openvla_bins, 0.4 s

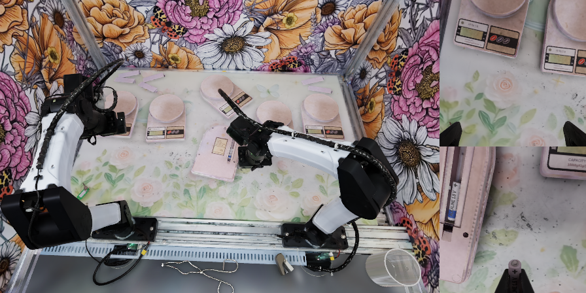R 111 54 849, 2 29 96, 100 -4 -1, 9. L -354 -54 787, -6 12 99, 99 -15 8, 93. Camera 842, 0 -51 -86

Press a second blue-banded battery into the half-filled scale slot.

113 96 143 141 136 141 0 128 128 128 128 128 128 255
